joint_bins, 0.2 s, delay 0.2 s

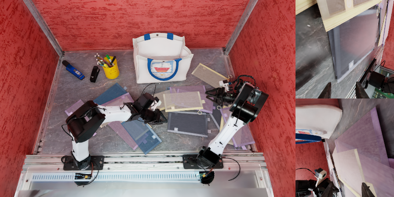R joints -36 127 81 -69 -66 -26, 359 -376 63, 39 83 -40, -18 -35 -92, 39. L joints -52 110 60 2 34 -55, 206 -109 49, -11 -76 -64, -11 -63 77, 33. Camera -142 -30 982, 47 0 -88, -1 -100 -1

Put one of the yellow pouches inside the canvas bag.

128 128 128 128 128 128 107 123 142 167 91 99 130 55
